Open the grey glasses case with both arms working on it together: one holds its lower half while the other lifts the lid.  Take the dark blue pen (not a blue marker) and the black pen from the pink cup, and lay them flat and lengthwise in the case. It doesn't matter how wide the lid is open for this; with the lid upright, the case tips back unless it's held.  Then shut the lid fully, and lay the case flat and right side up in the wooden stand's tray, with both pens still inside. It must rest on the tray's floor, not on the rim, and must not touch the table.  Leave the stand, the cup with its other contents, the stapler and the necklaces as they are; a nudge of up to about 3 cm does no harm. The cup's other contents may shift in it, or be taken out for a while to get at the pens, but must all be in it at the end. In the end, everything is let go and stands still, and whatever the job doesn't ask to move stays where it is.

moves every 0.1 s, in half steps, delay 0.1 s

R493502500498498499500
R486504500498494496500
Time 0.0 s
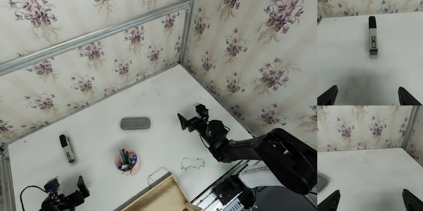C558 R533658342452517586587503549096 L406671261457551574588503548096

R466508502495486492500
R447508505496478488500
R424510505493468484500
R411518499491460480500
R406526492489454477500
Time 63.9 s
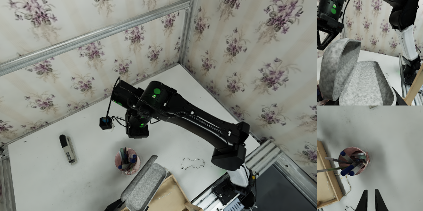C558 R471633299459591489481503598014 L486632248562499578578494438065

R477582491455478505500
R477578488463482503500
R473574486467484503500
R474560484471486505500
R478552486475490506500
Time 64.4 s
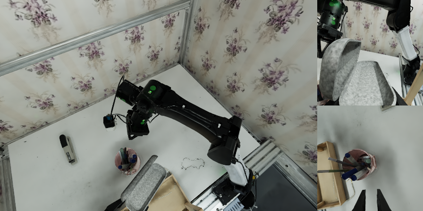C558 R469641298457585469473520594018 L486632248562499578578494438065

R482556491477492502500
R485556491479496499500
R484552492482496498500
R487548494485496498500
R490548494486498496500
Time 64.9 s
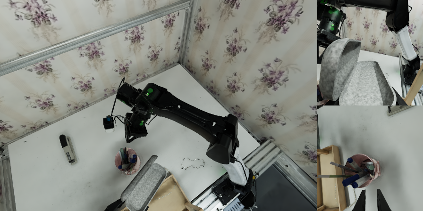C558 R466644296455580461469527591018 L486632248562499578578494438065

R493550493487498494500
R494552491487500494500
R491546492488500493500
R492542490490500494500
R493534493491500495500
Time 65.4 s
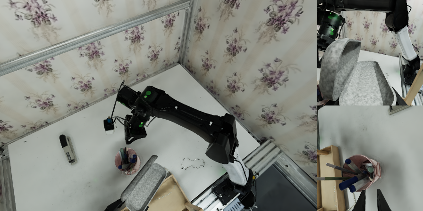C558 R466648295455579459469529591018 L486632248562499578578494438065

R494534494490500494500
R497534493490500494500
R499534494490500494500
R500534493490500494500
R500532493491500492500
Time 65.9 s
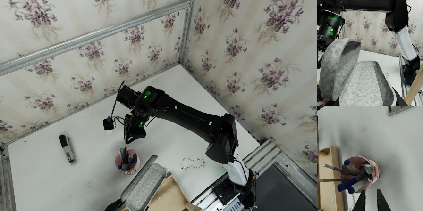C558 R465648296454579460469528591018 L486632248562499578578494438065

R500528493491500492500
R500526493490500494500
R500526493490500494500
R500526493490500494500
R500526493490500494500
R500526493491500492500
R499528494493500493500
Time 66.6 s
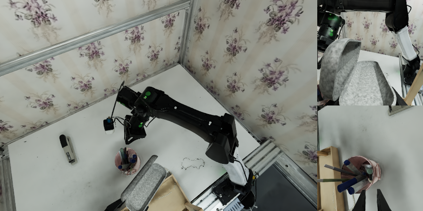C558 R465649295454579459469529590018 L486632248562499578578494438065

R500524496494500494500
R502516497496500495500
R502514497496500495500
R502514497496500495500
R502514497496500495500
R502514497496500495500
R502514497496500495500
R502514497
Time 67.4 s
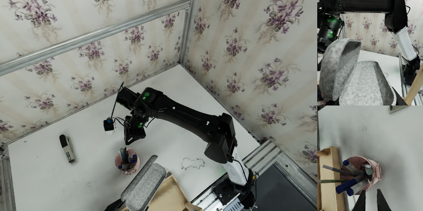C558 R465650295455579458470531590018 L486632248562499578578494438065

R502512497
R501506498
hold
hold
hold
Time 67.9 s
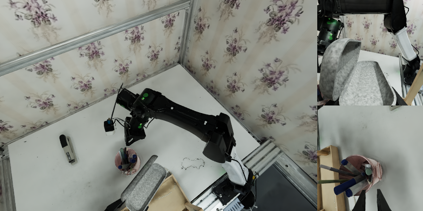C558 R465652295457579456471533590018 L486632248562499578578494438065

R498500499
R498502496
R494506494501498503500
R491510492
R491512492
R489512491502496504500
R488514493502496504500
R490512494
R491512495
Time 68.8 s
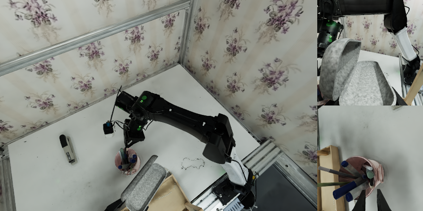C558 R464654293457579456469533589018 L486632248562499578578494438065

R491514495502498504500
R490514496
R490510496502496504500
R489506498503496507500
R489506498501498506500
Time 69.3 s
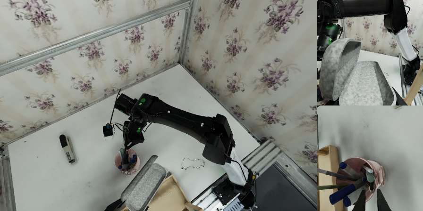C558 R463656292457579455468533589018 L486632248562499578578494438065

R489506498504498505500
R490508496
R491510495
R493510496502498504500
R494510499
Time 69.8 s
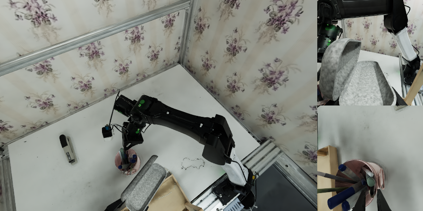C558 R462657291457578455467533589018 L486632248562499578578494438065

R493506500
R493502500
R494502499
R496502500
R497502498
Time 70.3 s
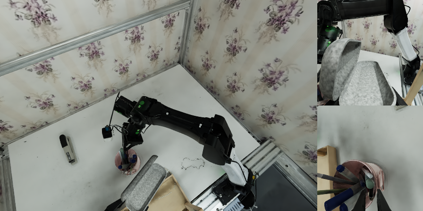C558 R462658291456578455467532589018 L486632248562499578578494438065

hold
hold
hold
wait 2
R497496501
R499494502
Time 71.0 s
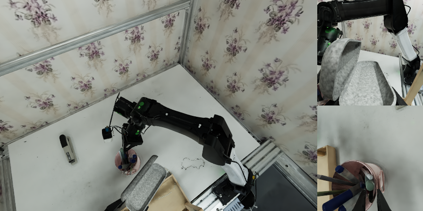C558 R461659291456578455466532589018 L486632248562499578578494438065

R499494502
R501496503
R501494503
R502496501
R502496501
R502496501
R499494502
R499492502
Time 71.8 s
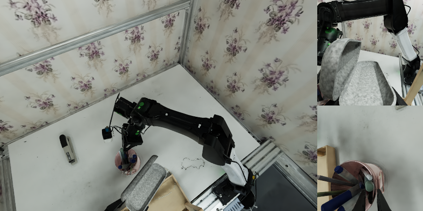C558 R461659291456578455466532589018 L486632248562499578578494438065

R499492502
R499492502
R499492502
R499492502
R499492502
R499494502
R499492502
R499492502
R499492502
R499490502
R499490502
R499492502
R502494501
R502496501
R502494501
R502494501
R502496501
R502494501
R502496501
R502496501
R502494501
R502496501
R502496501
R502496501
R502496501
R502496501
R502494501
R502496501
R502496501
R502496501
R502496501
R502496501
R502496501
R500496500
R500496500
R500496500
R500496500
R500496500
R502496501
R502496501
R500496500
R500496500
R500496500
R502496501
R500496500
R502496501
R500496500
R500496500
R500496500
R502496501
R502496501
R500496500
R500496500
R500496500
R500496500
R500496500
R500496500
R500496500
R500496500
R500494500
R502492501
R500492500
R499492502
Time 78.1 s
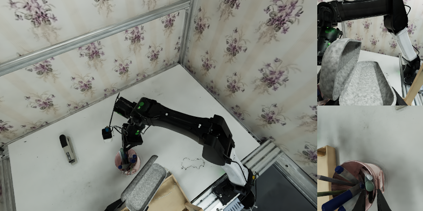C558 R461659291456578455466532589018 L486632248562499578578494438065

R499492502502498501495
R499492502502498501495
R497494501502500501492
R499500502502500501493
R499502502502500501495
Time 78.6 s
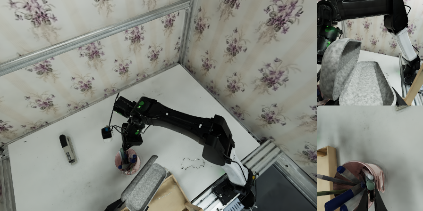C558 R461658291456578455466532589009 L486632248562499578578494438065

R499500502502500501495
R499502502502500501495
R499502502502500501495
R499502502502500501505
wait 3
R501496506
R504490512
R505484515
R507480516499498502500
R507470519
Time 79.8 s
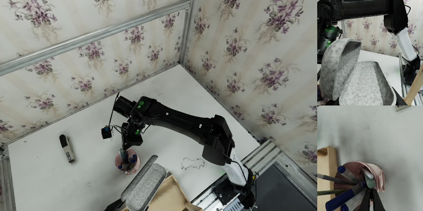C558 R461657291456578455466531589006 L486632248562499578578494438065

R512468519
R513466517497498501500
R515470514
R518474513498498499500
R518474513
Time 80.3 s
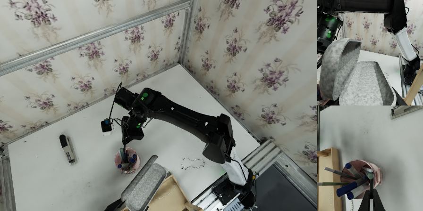C558 R463648295453577457465528589006 L486632248562499578578494438065

R520470513497498501500
R519460514498498503500
R527442517500498507500
R533416518503496514500
R540408520506496518500
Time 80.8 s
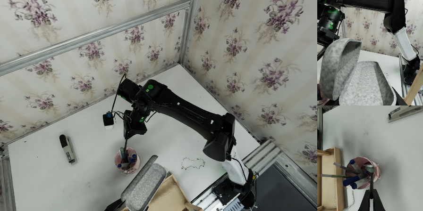C558 R465641298451577458465526590006 L486632248562499578578494438065

R544406520506496518500
R539426513503496514500
R529446506501496510500
R520476498
R511488493496496500500
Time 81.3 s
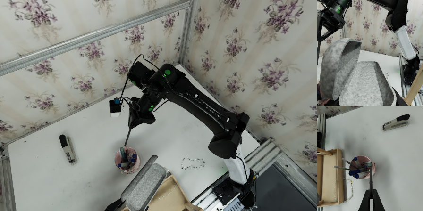C558 R471627303444574462463518591006 L486632248562499578578494438065

R506492494
R503492495
hold
R501504498
R499504497
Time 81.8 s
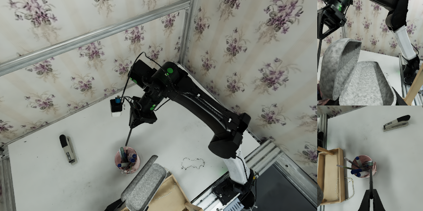C558 R472625302444574462462518591006 L486632248562499578578494438065

R499504497
R498504499
R498504499
R498504499
R498506499
R498508499
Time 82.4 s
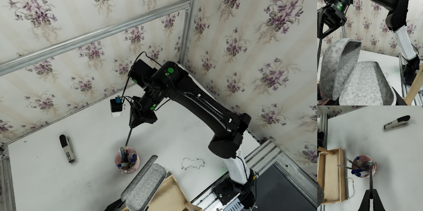C558 R473624302444574462462518591006 L486632248562499578578494438065

R497510501
R497510501
R497510501
R497510501
R497510501
R497510501
R497510501
R497510501
R497510501
R497510501
R498512503
R498512503
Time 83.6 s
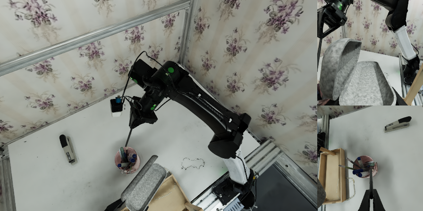C558 R473624302444573461461518590006 L486632248562499578578494438065

R498512503
R498500503497502501500
R498490503497504505500
R500468500489514507500
R504450498483522508500
R511432490474530508500
R516422486467532508500
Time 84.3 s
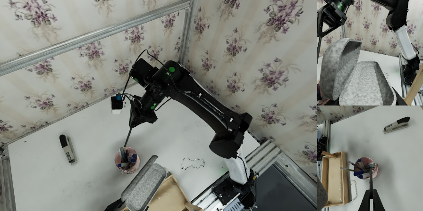C558 R473622302442571460466523591006 L486632248562499578578494438065

R518428483460534504500
R518442483453534499500
R515458483449532495500
R515462483450530493500
R515460483450528493500
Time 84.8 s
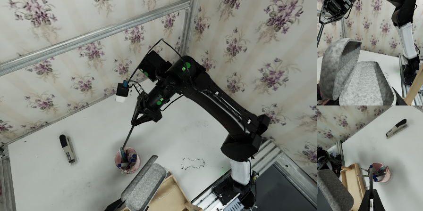C558 R476612300434561457485546588006 L486632248562499578578494438065

R519458481450526493500
R523456479449526492500
R524454477449526492500
R526454474449524492500
R527454475449522492500
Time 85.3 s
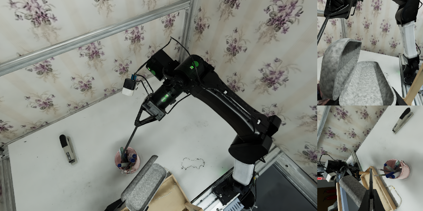C558 R480607297431552450503571570006 L486632248562499578578494438065

R531454472449520492500
R532456471449520492500
R538456465449518492500
R540454461449516492500
R548454457448514493500
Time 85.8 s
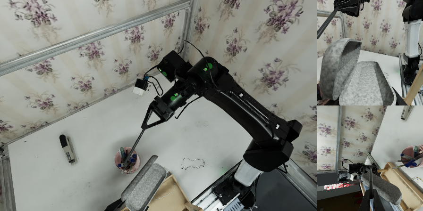C558 R487601291428541444517589543006 L486632248562499578578494438065

R552458454448512493500
R554470454447512491500
R550478458448512489500
R545494465450510486500
R538506472451510481500
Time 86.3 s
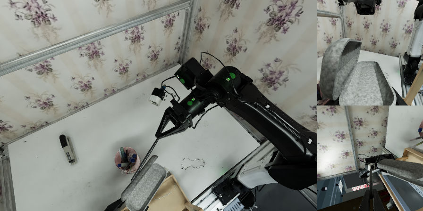C558 R498597282425528440527596510006 L486632248562499578578494438065

R533520481452510479500
R531530484454510476500
R529534487455512474500
R525536490457512474500
R524542491459512472500
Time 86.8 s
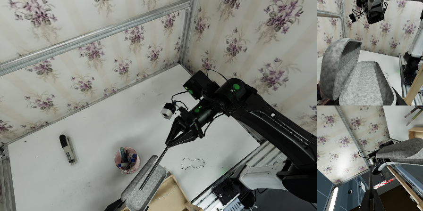C558 R504603279425521438542588479006 L486632248562499578578494438065

R522544495459512472500
R520548494460510470500
R521552492458510469500
R518554485458510469500
R518556483456510468500
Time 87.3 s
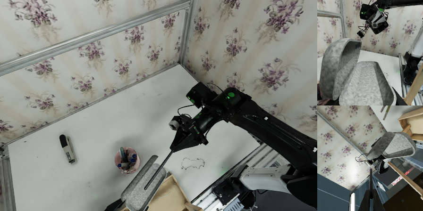C558 R508614278424520438556569455006 L486632248562499578578494438065

R504552474462504470500
R488548469468500476500
R473542464479494485500
R467532463488492493500
R470514479497494498500
